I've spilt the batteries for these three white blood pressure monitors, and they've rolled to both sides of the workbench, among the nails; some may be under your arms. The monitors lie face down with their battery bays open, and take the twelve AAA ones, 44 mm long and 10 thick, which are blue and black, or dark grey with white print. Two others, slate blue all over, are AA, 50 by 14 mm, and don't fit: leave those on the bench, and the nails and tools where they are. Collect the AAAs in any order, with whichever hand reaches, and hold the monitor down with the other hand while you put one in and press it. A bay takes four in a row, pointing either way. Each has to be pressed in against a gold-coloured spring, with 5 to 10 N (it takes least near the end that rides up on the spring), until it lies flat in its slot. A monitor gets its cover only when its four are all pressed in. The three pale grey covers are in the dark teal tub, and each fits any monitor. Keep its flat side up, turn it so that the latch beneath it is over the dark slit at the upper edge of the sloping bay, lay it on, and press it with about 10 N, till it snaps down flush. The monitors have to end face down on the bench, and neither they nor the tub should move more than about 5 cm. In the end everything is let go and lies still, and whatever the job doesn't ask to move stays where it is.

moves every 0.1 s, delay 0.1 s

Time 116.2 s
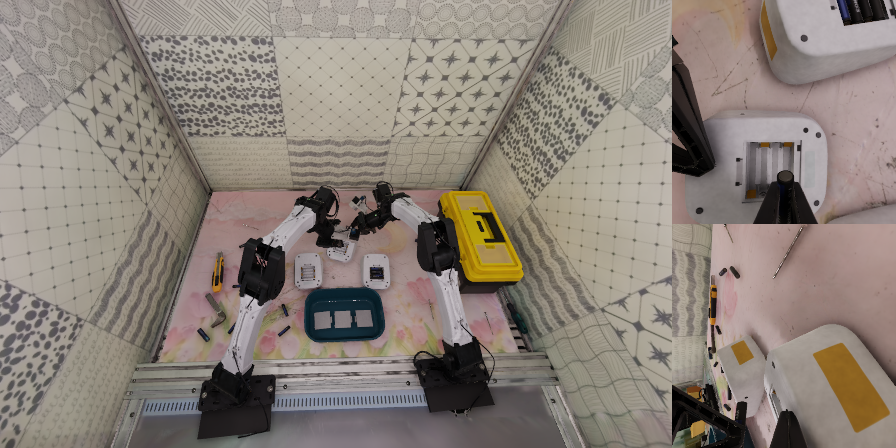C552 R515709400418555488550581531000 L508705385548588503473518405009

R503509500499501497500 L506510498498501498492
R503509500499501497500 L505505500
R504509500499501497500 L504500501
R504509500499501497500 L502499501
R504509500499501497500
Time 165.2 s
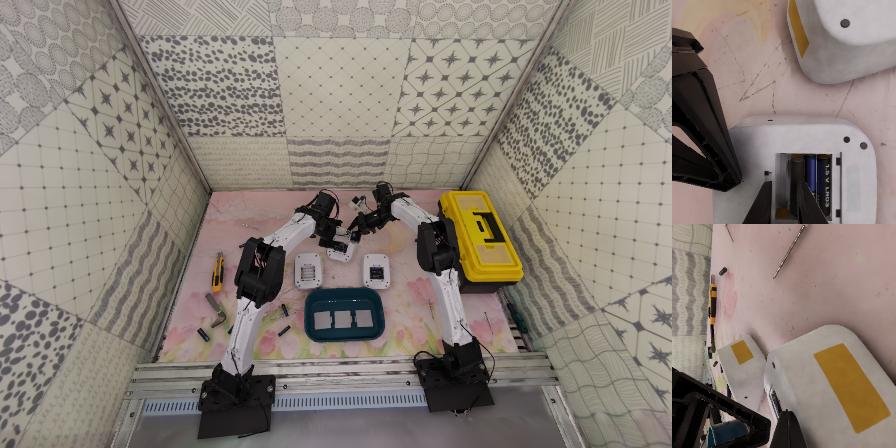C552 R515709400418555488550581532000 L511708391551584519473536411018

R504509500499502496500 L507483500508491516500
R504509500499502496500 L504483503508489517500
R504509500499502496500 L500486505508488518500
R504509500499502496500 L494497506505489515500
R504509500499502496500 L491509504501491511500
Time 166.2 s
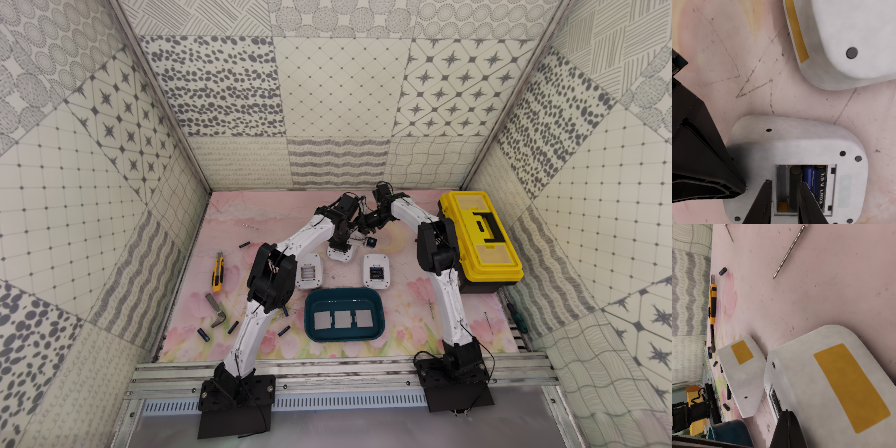C552 R515709400418555488550581532000 L516707389527592528471536411018

R504509500499502496500 L496512503499497503500
R504509500499502496500 L496509503499497502500
R504509500499502496500 L497506504500497502500
R504509500499502496500 L497502504501497501500
R504509500499502496500 L497500505501497501500
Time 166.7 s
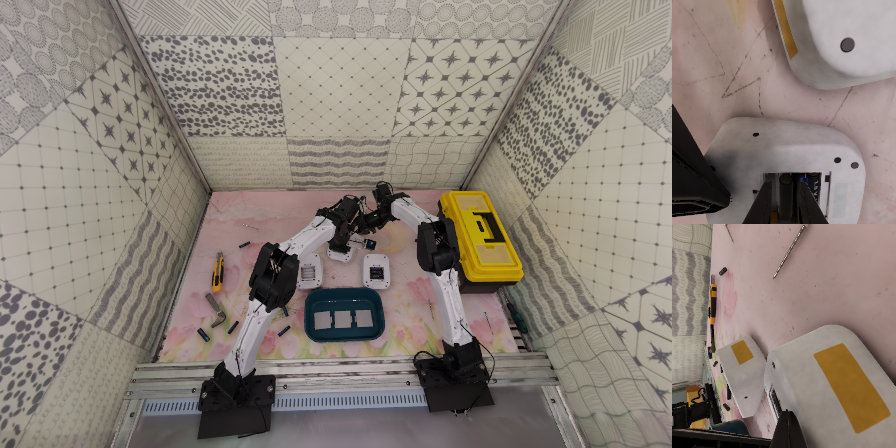C552 R515709400418555488550581532000 L515710388525593526470533411018

R504509500499502496500 L498500505501497501500
R504509500498502496500 L498500505501497501500
R504509500499502497500 L498500505
R504509500499502496500 L498500503
R504509500499502496500 L499500502
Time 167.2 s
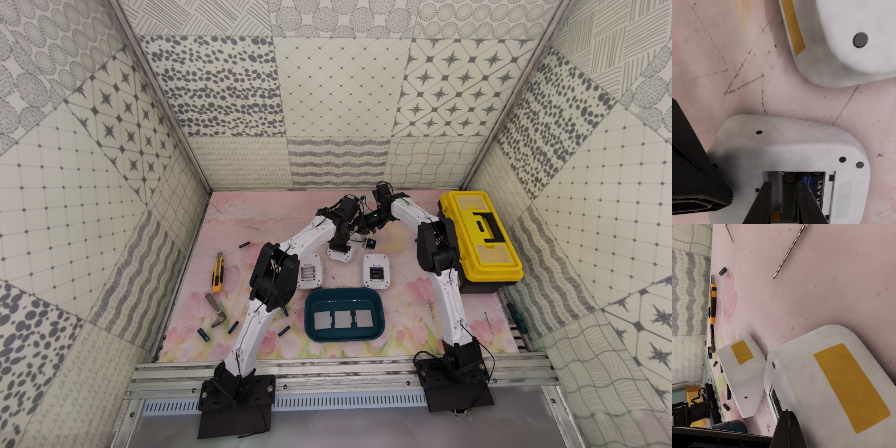C552 R515709400418555488550581532000 L515710389524593527472534410018

R504509500499502496500
R504509500498502497500
R504509500498502496500
R504509500499502496500
R504509500499502497500
R504509500499502496500 L499501501501500500489
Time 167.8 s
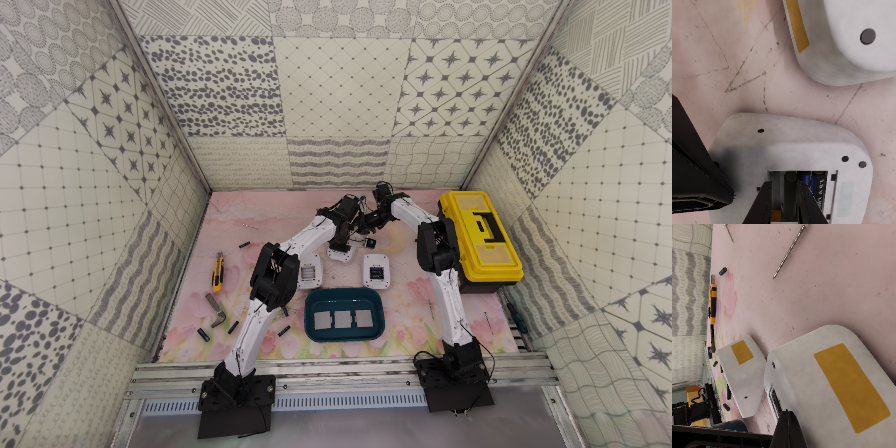C552 R515709400418555488550581532000 L514710389523593528472534410018

R504509500499502496500 L498503501501500501489
R504509500499502496500 L498506501500500501495
R504509500499502496500 L498510500
R504509500498502497500 L497523498497500503500
R504509500499502496500 L496535496495500504500
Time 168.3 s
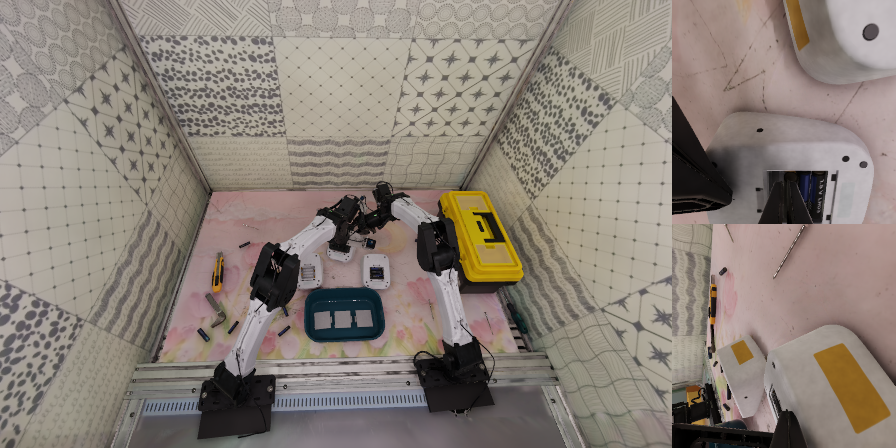C552 R515709400418555488550581532000 L514711390523593528472534410005

R504509500498502496500 L495539494494500505500
R504509500499502496500 L495539493494501505500
R504509500499502496500 L494542491493501505500
R504509500499502496500 L493547491492501506500
R504509500499502496500 L493549490491501506500
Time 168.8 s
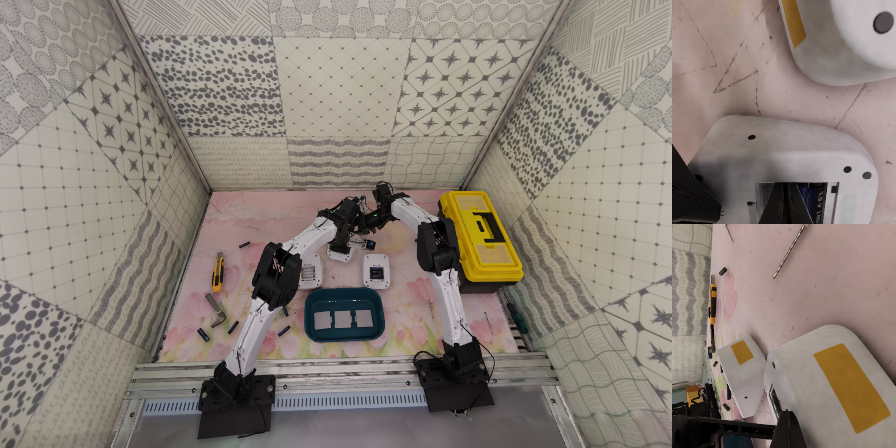C552 R515709400418555488550581532000 L514714390522594527472532410005

R504509500498502496500 L493551489491501506500
R504509500499502497500 L495525494496501503500
R504509500499502496500 L498500498501500500500
R504509500499502496500 L498501498
R504509500499502496500 L498502498
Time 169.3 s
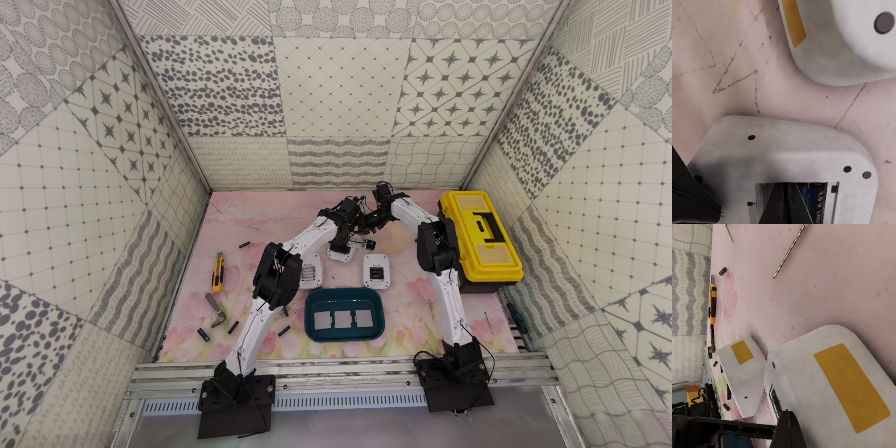C552 R515709400418555488550581532000 L514714390521594526472532409005

R504509500498502496500 L498503498
R504509500499502496500 L498503498
R504509500499502496500 L498503498
R504509500499502497500 L498503498
R504509500499502496500 L498503498
R504509500499502496500 L498502498
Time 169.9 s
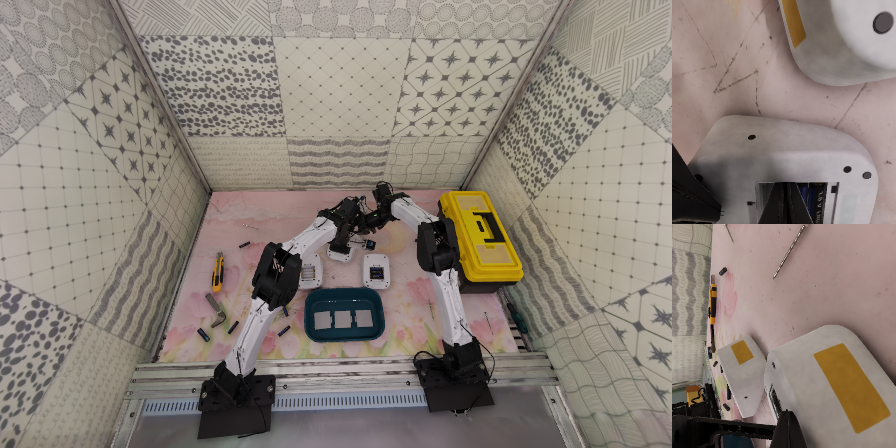C552 R515709400418555488550581532000 L514714390522594527472533410005

R504509500498502496500 L498502498
R504509500499502497500 L498502498
R504509500499502496500 L498503498
R504509500498502496500 L498503498
R504509500499502496500 L498502498
R504509500499502496500 L498495496
R504509500499502496500 L498487494
R504509500499502496500 L494477493
R504509500499502496500 L492467493
R504509500499502497500 L480448493
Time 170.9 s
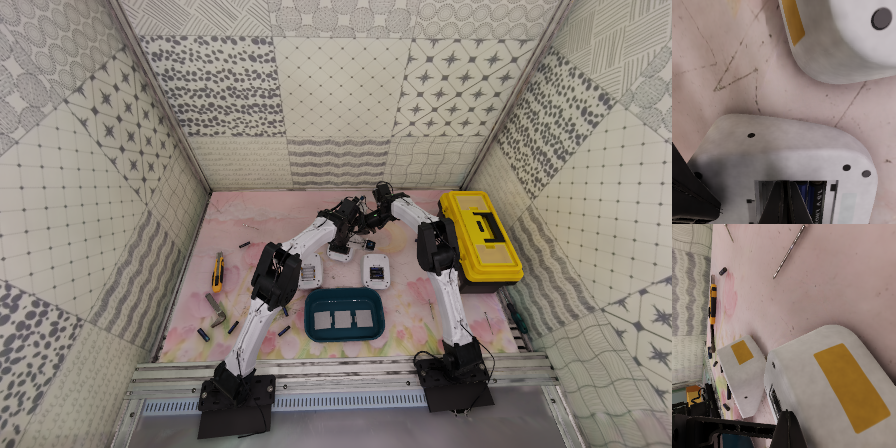C552 R515709400418555488550581532000 L513714389521594526472531409005

R504509500499502496500 L473427499
R504509500498502496500 L454420504505499495521
R504509500498502496500 L439423505506498493521
R504509500499502496500 L427447497503493491513
R504509500499502496500 L425470495500488489500
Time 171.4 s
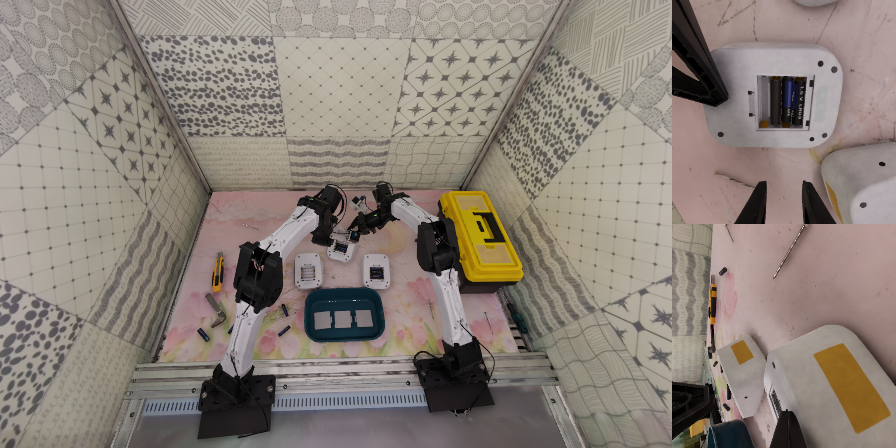C552 R515709400418555488550581532000 L494698387517595525476528407025

R504509500499502496500 L430486494498484487500
R504509500499502496500 L435489498498481485500
R504509500499502496500 L437485503500477483500
R504509500499502496500 L436482505501474482500
R504509500499502496500 L436485510501473483500
